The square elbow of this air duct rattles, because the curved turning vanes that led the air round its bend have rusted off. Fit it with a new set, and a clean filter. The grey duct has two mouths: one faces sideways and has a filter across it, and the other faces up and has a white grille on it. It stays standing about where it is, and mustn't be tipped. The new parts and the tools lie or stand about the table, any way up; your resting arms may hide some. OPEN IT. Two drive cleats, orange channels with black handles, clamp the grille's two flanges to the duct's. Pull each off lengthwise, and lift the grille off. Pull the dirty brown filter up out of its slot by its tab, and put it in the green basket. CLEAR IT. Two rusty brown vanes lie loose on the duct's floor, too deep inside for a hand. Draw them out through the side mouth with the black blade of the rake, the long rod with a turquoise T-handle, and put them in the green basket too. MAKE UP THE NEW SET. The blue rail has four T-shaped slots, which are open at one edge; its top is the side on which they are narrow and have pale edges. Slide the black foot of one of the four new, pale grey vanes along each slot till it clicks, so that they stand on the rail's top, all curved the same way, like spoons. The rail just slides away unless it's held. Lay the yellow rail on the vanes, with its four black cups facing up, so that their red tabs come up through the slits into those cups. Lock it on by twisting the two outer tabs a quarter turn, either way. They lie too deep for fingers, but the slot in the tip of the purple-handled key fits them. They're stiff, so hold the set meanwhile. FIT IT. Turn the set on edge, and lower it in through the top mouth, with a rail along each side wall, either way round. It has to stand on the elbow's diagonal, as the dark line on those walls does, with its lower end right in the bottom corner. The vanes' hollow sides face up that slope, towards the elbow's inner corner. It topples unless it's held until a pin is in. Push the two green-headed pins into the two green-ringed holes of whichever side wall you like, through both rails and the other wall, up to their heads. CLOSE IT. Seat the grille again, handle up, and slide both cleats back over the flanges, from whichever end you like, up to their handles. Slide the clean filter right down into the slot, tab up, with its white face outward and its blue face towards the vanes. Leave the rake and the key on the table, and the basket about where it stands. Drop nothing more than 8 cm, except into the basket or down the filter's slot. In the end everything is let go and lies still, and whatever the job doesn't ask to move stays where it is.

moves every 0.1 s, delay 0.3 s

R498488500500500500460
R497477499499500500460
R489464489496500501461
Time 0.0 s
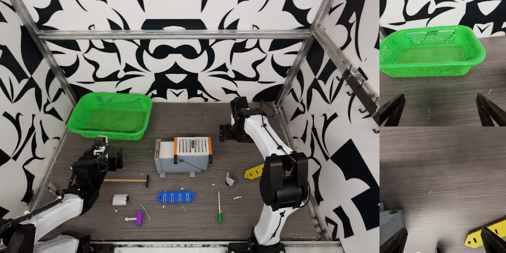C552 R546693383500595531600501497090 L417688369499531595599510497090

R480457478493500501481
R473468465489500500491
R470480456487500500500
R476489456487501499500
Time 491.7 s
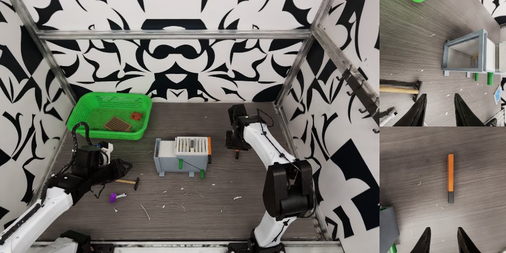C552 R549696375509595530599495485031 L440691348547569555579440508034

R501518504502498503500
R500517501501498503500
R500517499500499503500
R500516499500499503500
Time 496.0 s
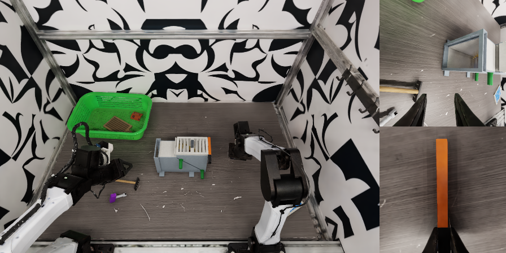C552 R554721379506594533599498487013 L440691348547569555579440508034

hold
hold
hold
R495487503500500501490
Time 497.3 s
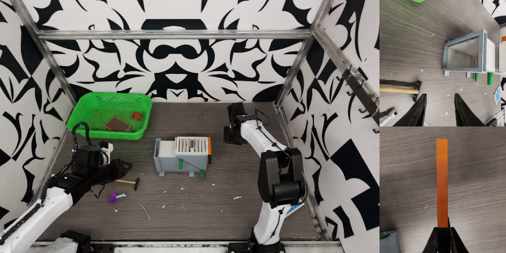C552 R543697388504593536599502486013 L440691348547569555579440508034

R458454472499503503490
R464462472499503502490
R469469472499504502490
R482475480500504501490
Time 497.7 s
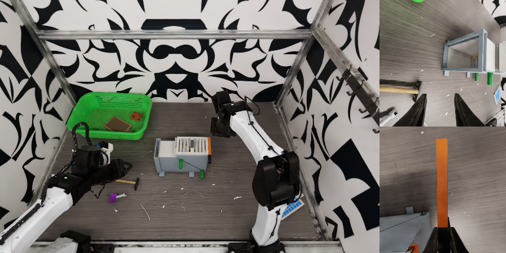C552 R526681384500593537599506487013 L440691348547569555579440508034

R481477479501503501490
R478478477501503501490
R470474473502502501490
R476475480503501502490
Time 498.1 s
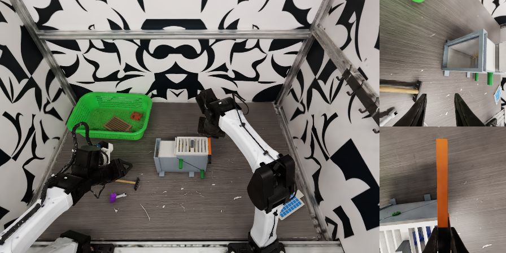C552 R518676378499594535599506486013 L440691348547569555579440508034

R479477478503502502490
R481481475502503501490
R476479470502502501490
R480478476503501502490
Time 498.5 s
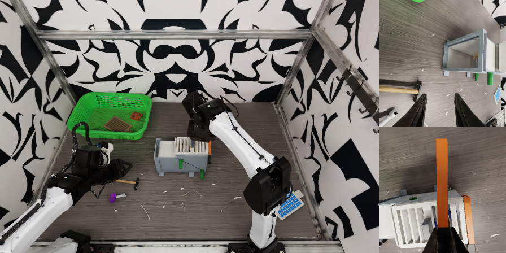C552 R507673370498594534599507486013 L440691348547569555579440508034

R482480474503501502490
R484482472503502501490
R481482466503502501490
R485481472504501502490
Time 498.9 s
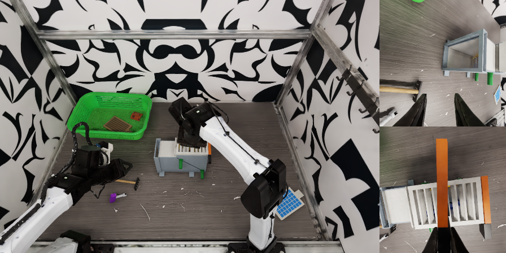C552 R499672363498594533599507487013 L440691348547569555579440508034

R487482471504501502490
R490483469504502502490
R488485463504501501490
R492487469
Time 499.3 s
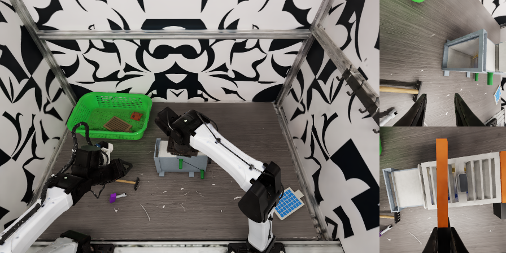C552 R492672355498594533599506488013 L440691348547569555579440508034

R494491469
R497494468503501500490
R495496461503500500490
R496492469503499501490
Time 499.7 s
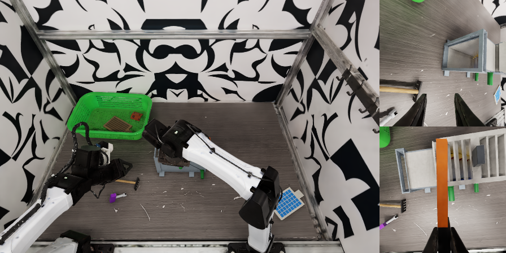C552 R485671345497594535599507489013 L440691348547569555579440508034

R498497471503499500490
R502502472503499499490
R502508467503498498490
R499502475503497501490
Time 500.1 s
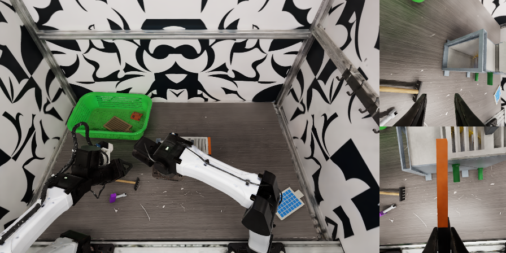C552 R481674334498594534600505492013 L440691348547569555579440508034

R502504490503497501490
R506507504503498501490
R508510507502497500490
R507506508502496500490
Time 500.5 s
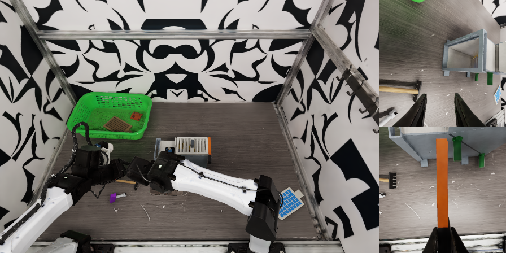C552 R481680324501594533600500496013 L440691348547569555579440508034

R504500510502496501490
R503496511502496502490
R503495512501496502490
R504495511501497502490
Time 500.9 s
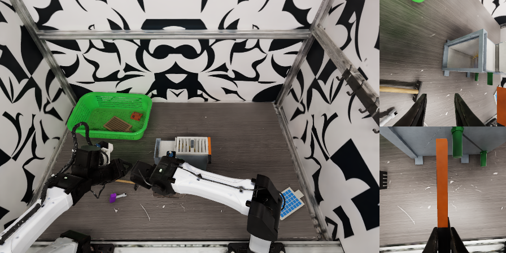C552 R483687325504594533600497496013 L440691348547569555579440508034

R502494509501497502490
R502494506500497501490
R501494505500497501490
R501495506
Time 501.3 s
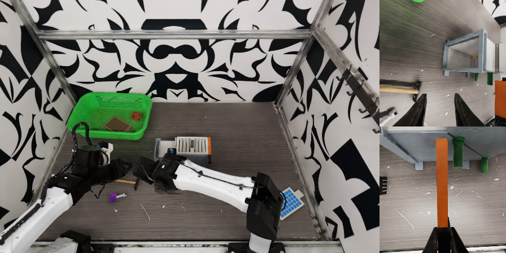C552 R483688330503594534600498497013 L440691348547569555579440508034

R501495506
R500496504
R500496501
R499496499
